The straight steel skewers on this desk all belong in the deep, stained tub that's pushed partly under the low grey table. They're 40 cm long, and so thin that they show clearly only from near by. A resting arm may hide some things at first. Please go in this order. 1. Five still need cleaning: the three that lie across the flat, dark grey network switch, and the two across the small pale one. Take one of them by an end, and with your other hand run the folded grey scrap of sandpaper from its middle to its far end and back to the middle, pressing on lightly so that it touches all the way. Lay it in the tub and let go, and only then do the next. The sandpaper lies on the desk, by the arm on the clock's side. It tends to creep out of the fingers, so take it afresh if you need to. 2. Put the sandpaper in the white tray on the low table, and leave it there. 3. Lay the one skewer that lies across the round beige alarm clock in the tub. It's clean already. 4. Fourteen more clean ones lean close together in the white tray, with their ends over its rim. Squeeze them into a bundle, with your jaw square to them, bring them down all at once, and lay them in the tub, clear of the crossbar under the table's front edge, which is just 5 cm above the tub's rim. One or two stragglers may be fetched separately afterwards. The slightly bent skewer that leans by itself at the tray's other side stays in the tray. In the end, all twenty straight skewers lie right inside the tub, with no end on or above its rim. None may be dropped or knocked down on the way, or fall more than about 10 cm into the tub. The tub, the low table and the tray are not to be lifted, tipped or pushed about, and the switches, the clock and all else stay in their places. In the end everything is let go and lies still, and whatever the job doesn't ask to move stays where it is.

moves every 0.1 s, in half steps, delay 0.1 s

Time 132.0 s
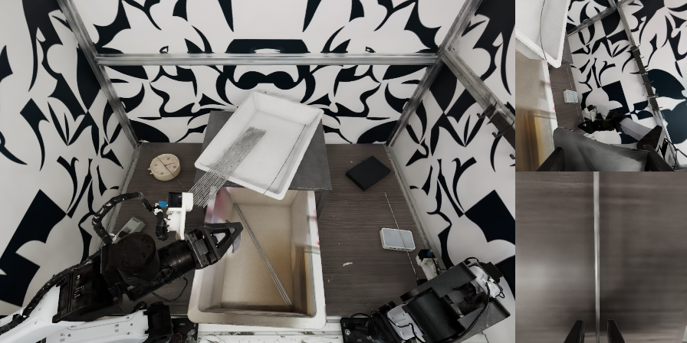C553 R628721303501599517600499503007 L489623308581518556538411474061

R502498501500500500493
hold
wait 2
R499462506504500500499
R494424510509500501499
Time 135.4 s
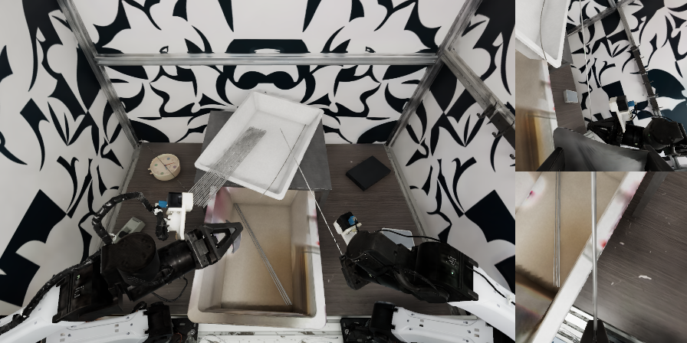C553 R550661306472585545587503549002 L489623308581518556538411474061

R464478474507500516499
R463476464506498517499
R454474452506490517499
R465478468504498516499
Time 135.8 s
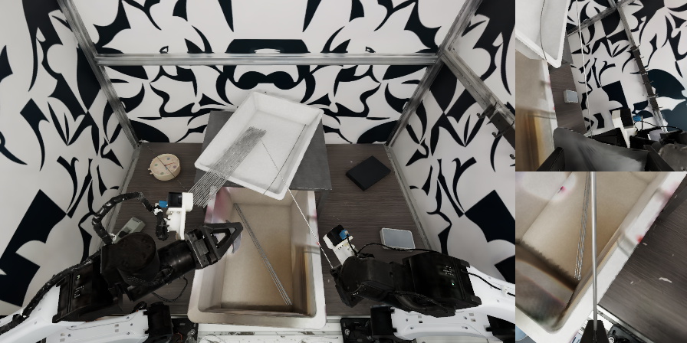C553 R543659297464584541582507557002 L489623308581518556538411474061

R475480476504502516499
R480480479504502516499
R481478477504500516499
R484480484504502514499
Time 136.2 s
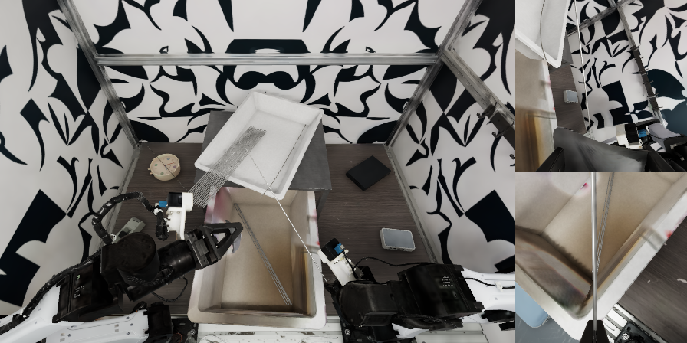C553 R540658291458582538578511561002 L489623308581518556538411474061

R485482489505502512499
R488484493505502512499
R489484496505502512499
R489482496505502512499
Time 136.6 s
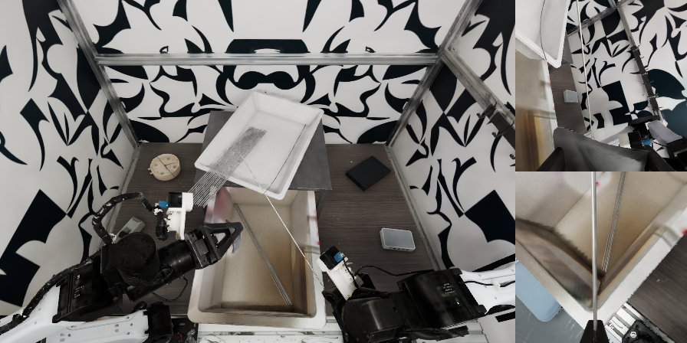C553 R538657287456582537576513563002 L489623308581518556538411474061

R489482496505502512499
R487482495505502512499
R489486503504504509499
R491486508505506507499
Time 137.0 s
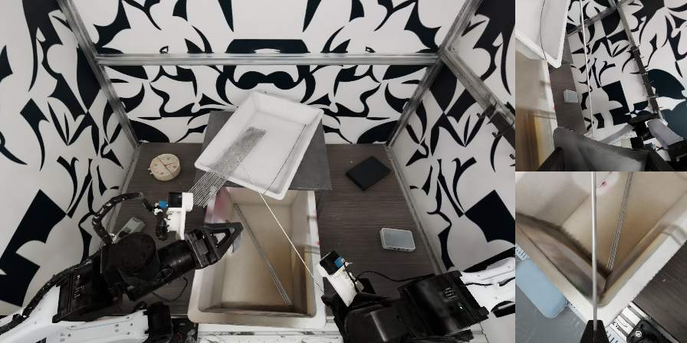C553 R537657284454581536575514565002 L489623308581518556538411474061

R493486512505506507499
R494486510505506507499
R496486511507504508499
R496486511507504508499
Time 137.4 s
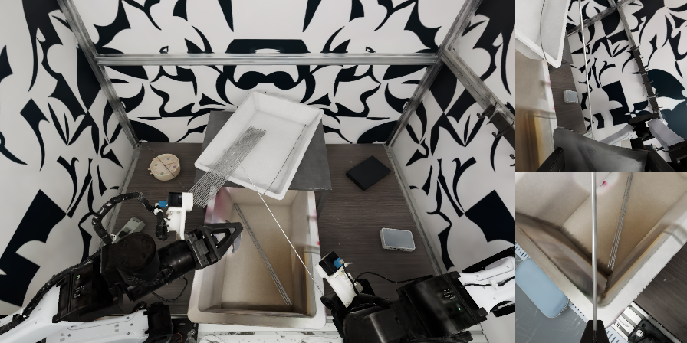C553 R537657285454581537576514564002 L489623308581518556538411474061

R495488509505502507499
R494492506503502506499
R495494501
R493496500
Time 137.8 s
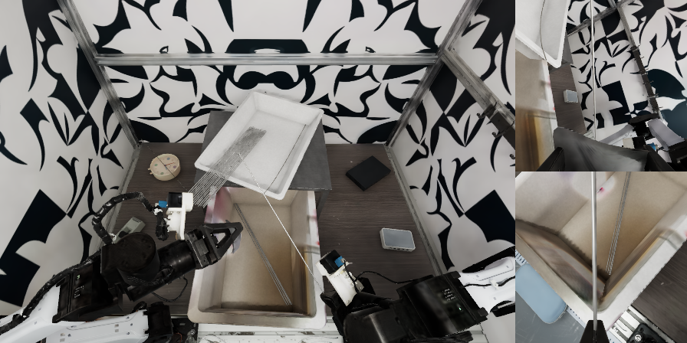C553 R537656286454579539576513563002 L489623308581518556538411474061

R494496499
R497498498
hold
hold
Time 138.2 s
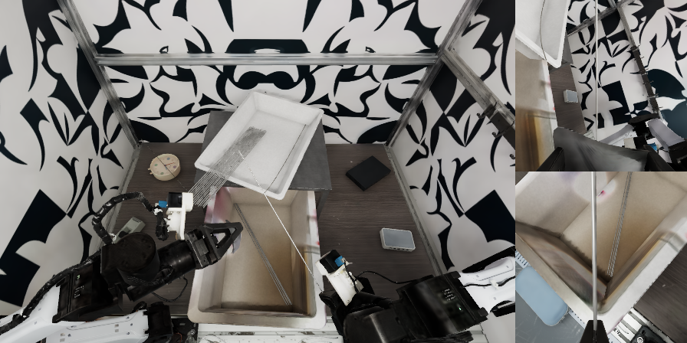C553 R536656286453579540576514563002 L489623308581518556538411474061

hold
L528512500
L553526501
L559528502
L570536506502496501500
L571528509504494498500
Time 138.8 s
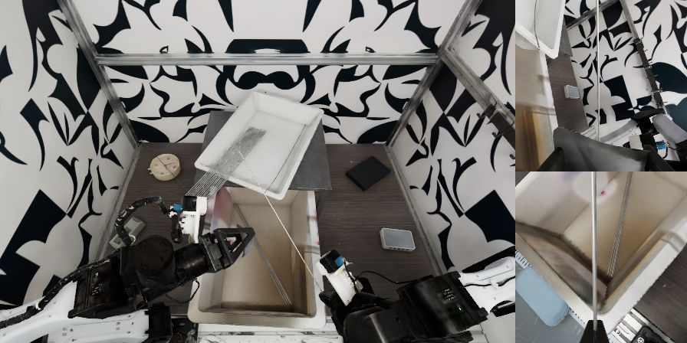C553 R536656286452579539576514563002 L497628308581522554541413474061

L558516508504494493500
L559518509504494493500
L564518509505494491500
L555512504505494491500
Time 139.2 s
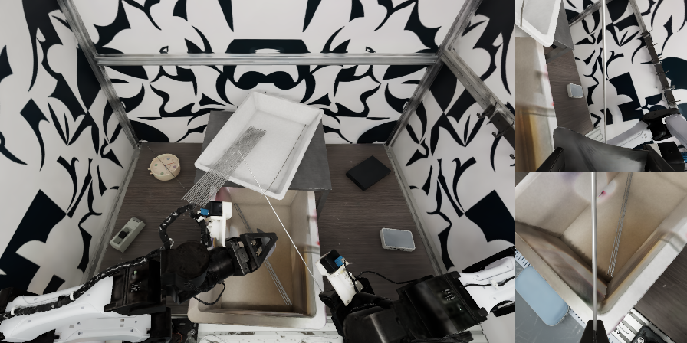C553 R536656286452579539576514563002 L508634308581523555543414473061

L552510510502494492500
L548504517503494490500
L544502523503496490500
L541504529502496492500
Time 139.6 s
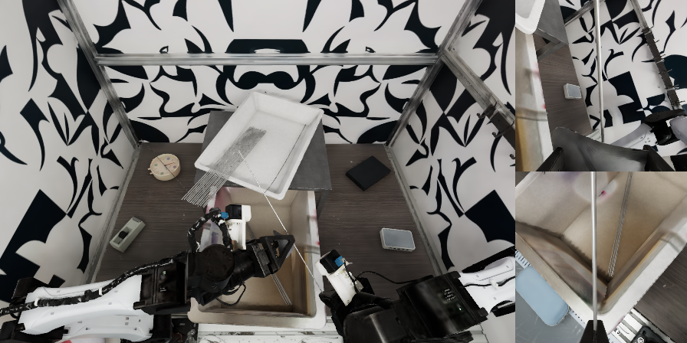C553 R536656286452579539576514563002 L517637309581522555542414472061

L520496530501498494500
L504488528
R494500494500494500499 L485476542
R492500493500494500499 L473464554
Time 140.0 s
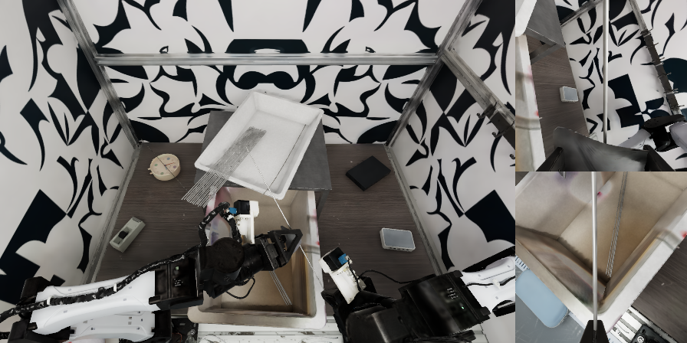C553 R538655287453578541578516560002 L519637313581520555540413473061

R491502492498492499499 L462454566
R491504488497490498499 L458450568
R492504486497490498499 L469462545
R492506486498490496499 L473462542505504503500
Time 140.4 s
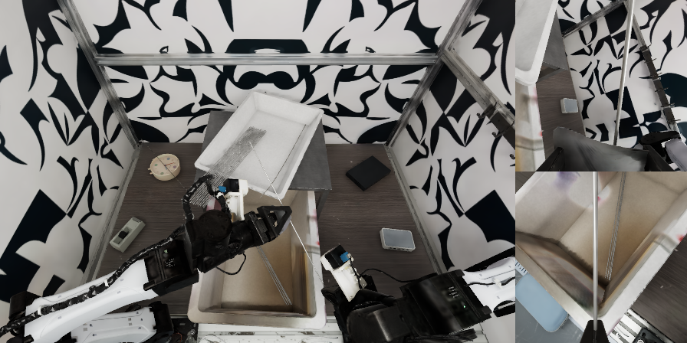C553 R537654288452577542578516560002 L512630325579520558540412475061

R495506488498492496499 L474462545503504502500
R497506489498492496499 L473462547
R499506490499494495499 L473460551
R501506491499494495499 L476464553503504502500
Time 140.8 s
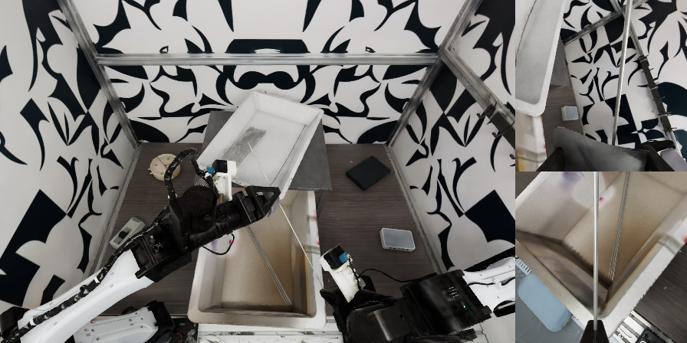C553 R537654287451577541577517561002 L507625332580520557540412475061

R501506494500496496499 L480466551503504502500
R503506495500496496499 L478464554505504503500
R502504497500496496499 L477466556503504502500
R502504497 L482472547
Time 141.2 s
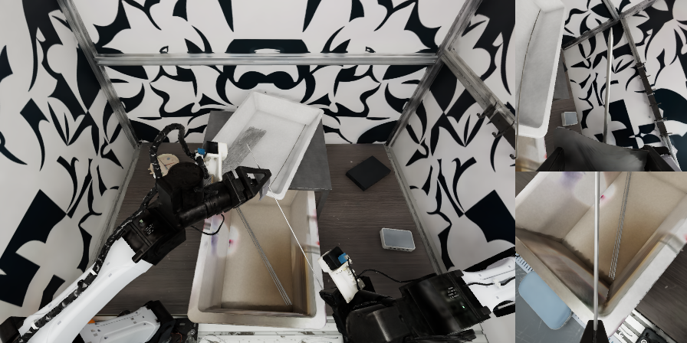C553 R536655287451577540577517561002 L503619339580519557540412475061

R503504499 L483474546
L482474547503504502500
L478468554505502503500
L482472547505504503500
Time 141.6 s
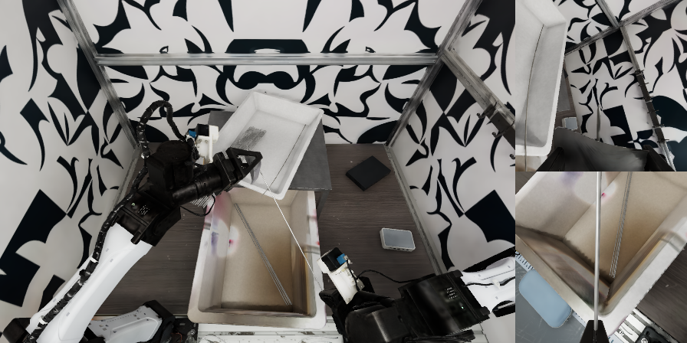C553 R536655286451578539577517561002 L497613348579519558539412475061

R503500502 L494484531503506502500
R503500502 L499492522
R503500502 L506500510
R502500504 L509502505
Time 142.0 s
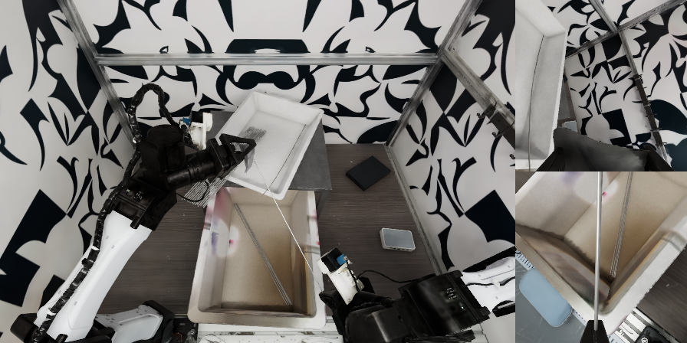C553 R536655286451578539577517562002 L495611351581519556539411474061

R502500504 L516510493
R502500504 L521518484
R502500504 L531530467
R500498504 L541536450
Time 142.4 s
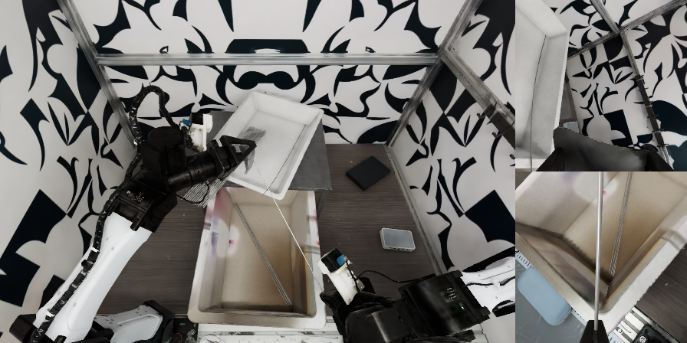C553 R537656286452579538577516562002 L496613350579520558541412475061

R496496502 L550542439
R494494503 L552544438
R494494503 L540534459
R493494505501502505499 L541534461
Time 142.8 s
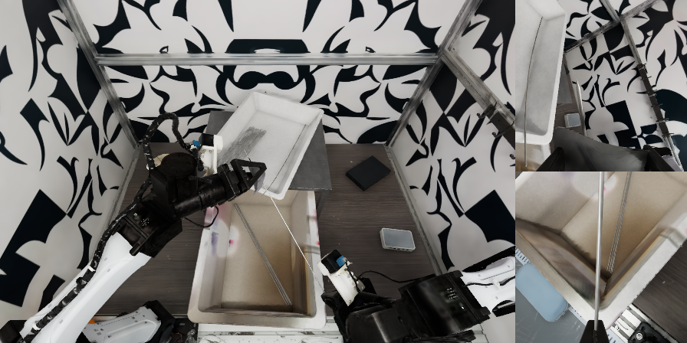C553 R538656285453580538576515563002 L502619338580520556541413472061

R493494505501504505499 L543538458
R493494505501504505499 L544540456
R493494505501504505499 L546546453
R494494503501504505499 L546546453
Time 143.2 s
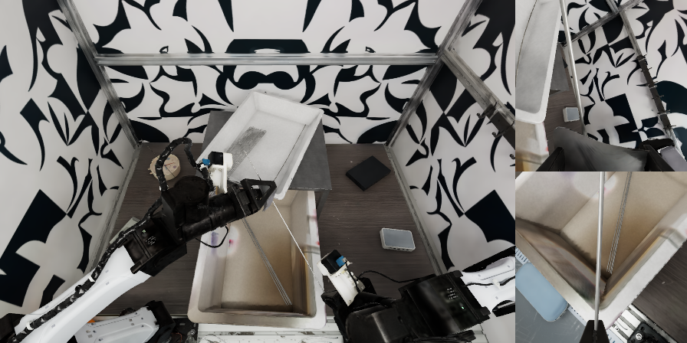C553 R538656286453580538576514564002 L507623331580519557541413472061

R494494503500504504499 L543544458
R494496503500504504499 L541544457
R495496501 L538544462497496498500
R495496501 L540546459
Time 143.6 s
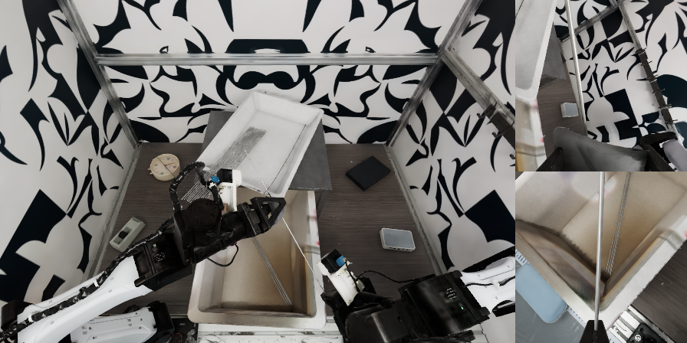C553 R537656286453579539576514564002 L512628323580518557540413471061

R495496501499502506499 L536544466
R496496500497502505499 L529540473
R496496500 L528538475
R496496500 L526538478
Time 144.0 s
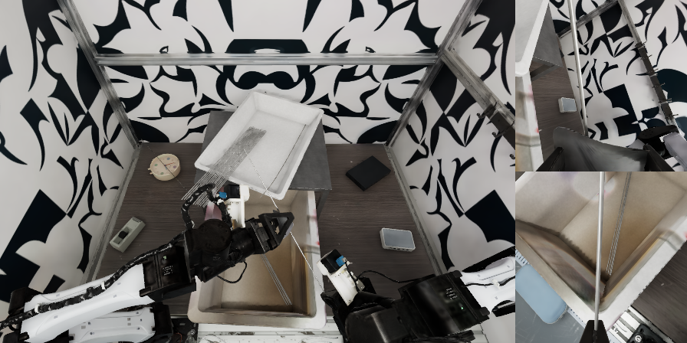C553 R537656286453579539576514564002 L515631317580518557540413471061

R497498501 L524536482
L522534485
L525536485
L524536482
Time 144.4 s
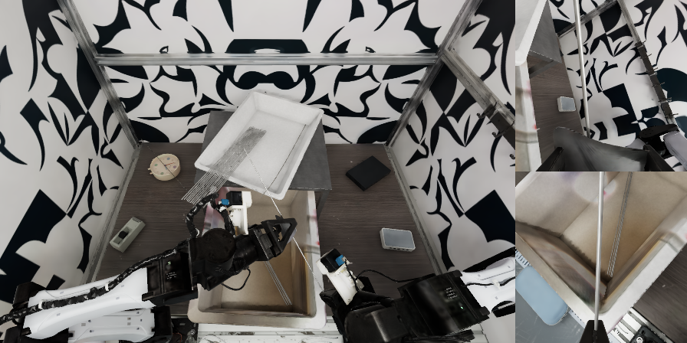C553 R537655286452579539576515564002 L517632315580517558539413471061

L525538480
L524538482495502504500
L520534489
L518532492
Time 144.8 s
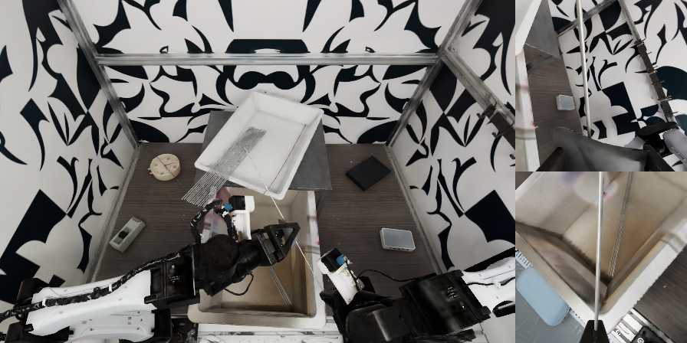C553 R537655286451578539576515563002 L518633313580517558539412472061

L516532493
L516532493497502505500
L516532493497502505500
L512528495
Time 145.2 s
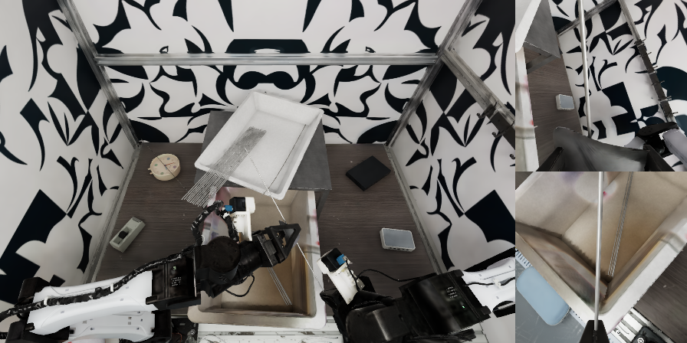C553 R537655286452579539576516563002 L519634313580516558539412472061

L508520498
L505514499
L505512499
L504512498
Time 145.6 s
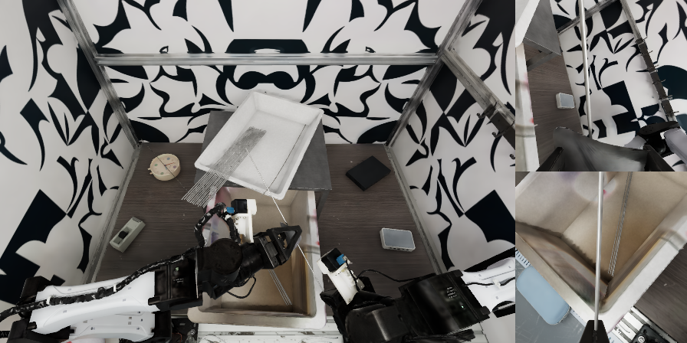C553 R537656286452579538577516562002 L519635313580517558539412472061

L504512498
L504512498
L504512498
L503512499
L503510499
L503510499
L503510499
L501510498
L501510498
L501510498
L501510498
L501510498
L501510498
L501510498
L477498496
L453488493
L432484490498502503500
L415474490
R510504503499506497499 L407470492
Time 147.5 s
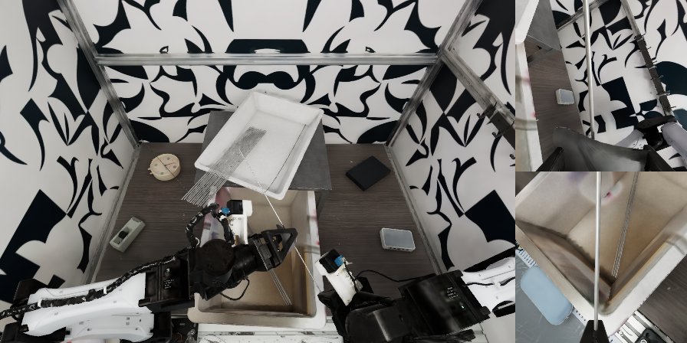C553 R534654285448577537573517566002 L514633310582518555538412472061

R518508508499510495499 L406466499497496501500
R525510512498514492499 L403456497
R526508515500514493499 L402442494499496495500
R524508514500512493499 L401432491500496493500
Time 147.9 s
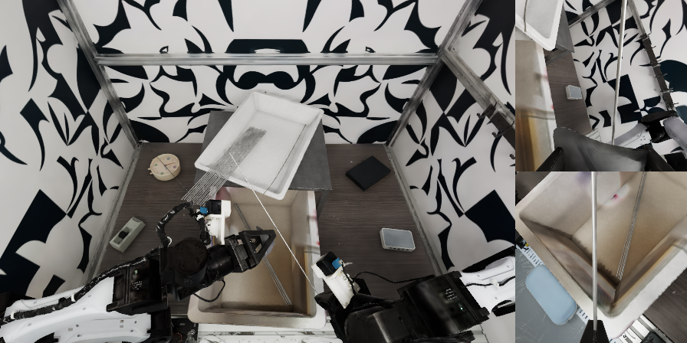C553 R534655284448577537573517566002 L502632309581522555541413474061

R519506511500510496499 L399430490501496491500
R520516482490506490499 L423448492501496494500
R523528453481504484499 L447464495
R521536436476502481499 L468472495
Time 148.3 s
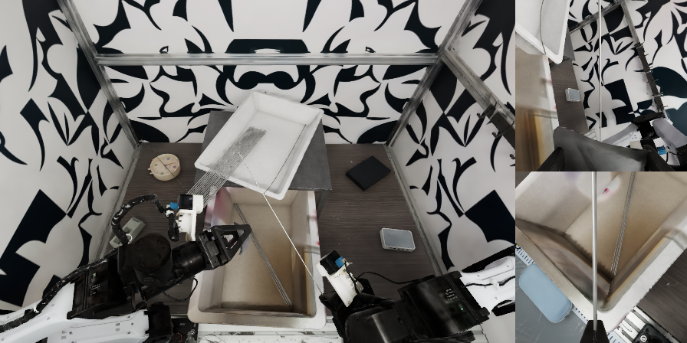C553 R537656283452580536576517563002 L492626308581520556539412475061

R524546426470502476499 L475474499
R526550423467504474499 L475468499502496492500
R526542432469504477499 L475464499503496490500
R522544446468504475499 L477464500503496490500
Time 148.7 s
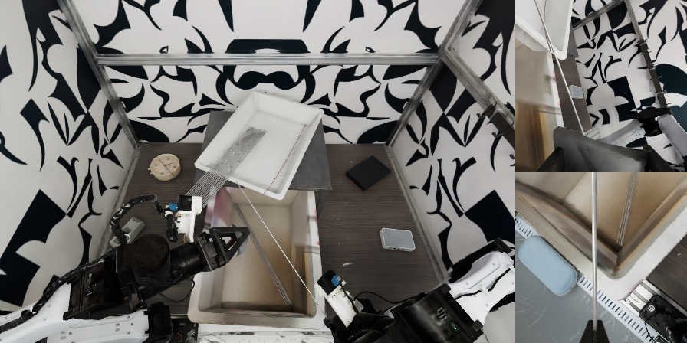C553 R539663271462589524577516561002 L492626308581522555540412475061

R520548458469504470499 L481474501504496493500
R513552482469504466499 L489486503
R503558499470502460499 L495498504
R487558522472500461499 L498502503
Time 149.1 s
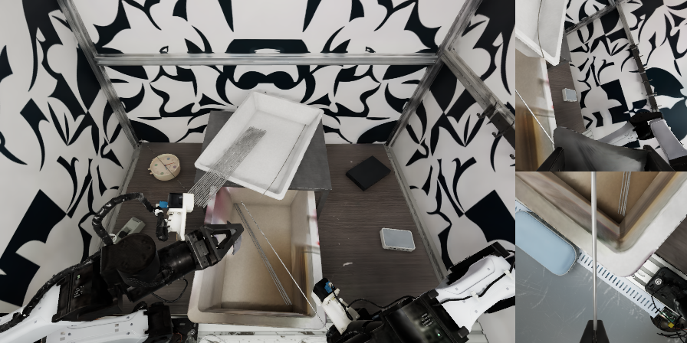C553 R540668270476596513584513553002 L490623308581518556538411474061

R475554534473494463499
R466548543473490471499
R461540547476488477499
R461528542479488485499
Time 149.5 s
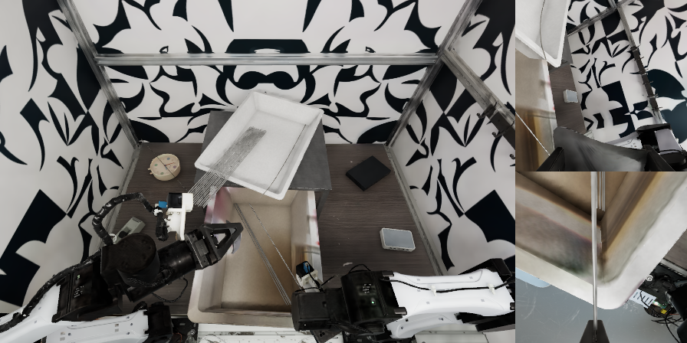C553 R535676280496600503589502545002 L489623308580518557538411475061

R457522547482490492499
R456522551485492494499
R458524552487494495499
R458538548491496495499
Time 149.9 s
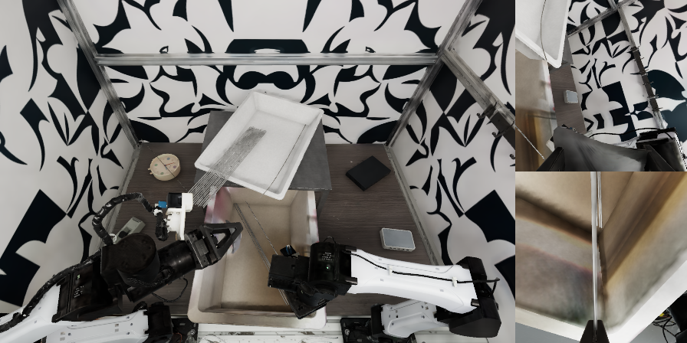C553 R529680290502600497591499542002 L489623308580518557538411475061

R457552542494498499499
R470540524496496500499
R474546513498496503499
R482556503499498502499
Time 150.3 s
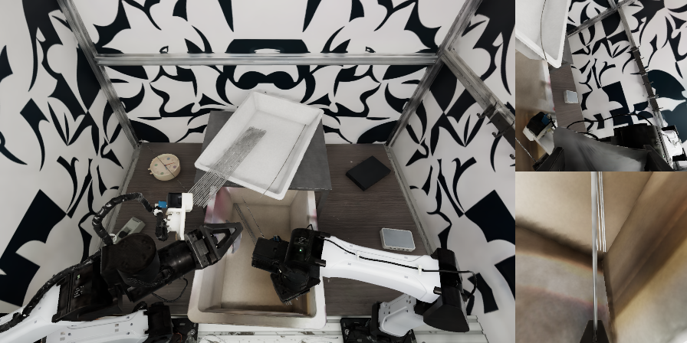C553 R523685296502600497591499541002 L489623308580518557538411474061

R487572499500500500499
R486582496502502501499
R483578497
R485568498505502503499
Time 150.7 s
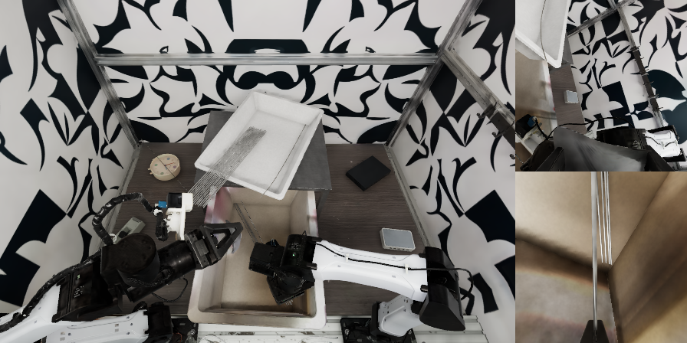C553 R521695297502600498592499539002 L489623308580518557538411474061

R483558497505502503499
R492542498
R494538499
R498536499
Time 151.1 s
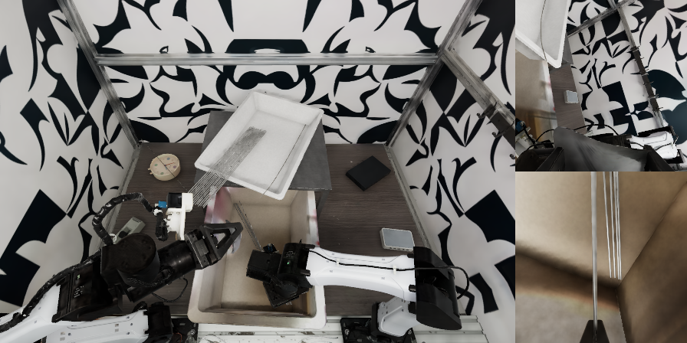C553 R518701297498600500593501537002 L489623308580518557538411474061

R502540497502498497499
R506540494
R507536492502498497499
R506534494
